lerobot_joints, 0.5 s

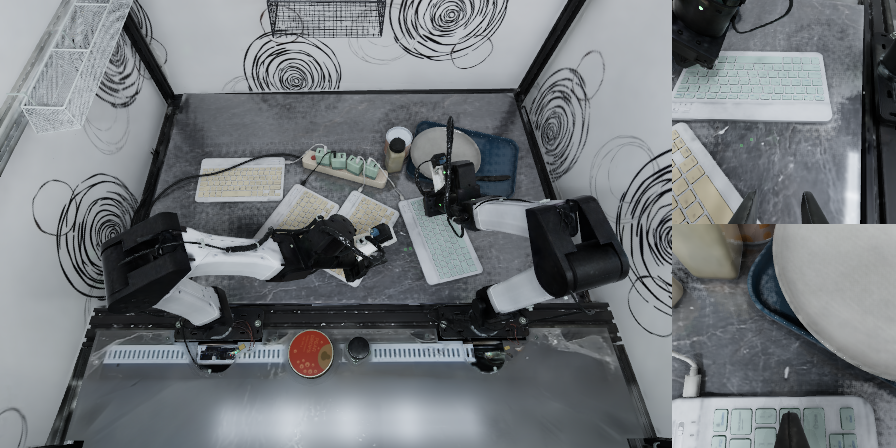R joints 12 85 30 7 1 1, 332 -227 33, 63 14 -76, 21 -98 0, 0. L joints -71 82 34 18 10 5, 132 -66 107, 20 -81 -55, -97 -24 -1, 26. Camera -168 28 854, 45 0 -89, -1 -100 -1
{"right_j1.pos": 11.9, "right_j2.pos": 85.0, "right_j3.pos": 29.8, "right_j4.pos": 7.0, "right_j5.pos": 0.6, "right_j6.pos": 0.8, "right_grip.pos": 0, "left_j1.pos": -70.6, "left_j2.pos": 82.2, "left_j3.pos": 34.3, "left_j4.pos": 17.8, "left_j5.pos": 10.0, "left_j6.pos": 5.1, "left_grip.pos": 28}

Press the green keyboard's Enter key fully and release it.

{"right_j1.pos": 11.9, "right_j2.pos": 88.7, "right_j3.pos": 27.3, "right_j4.pos": 7.9, "right_j5.pos": 0.6, "right_j6.pos": 0.8, "right_grip.pos": 0, "left_j1.pos": -70.6, "left_j2.pos": 82.2, "left_j3.pos": 34.3, "left_j4.pos": 17.8, "left_j5.pos": 10.0, "left_j6.pos": 5.1, "left_grip.pos": 29}
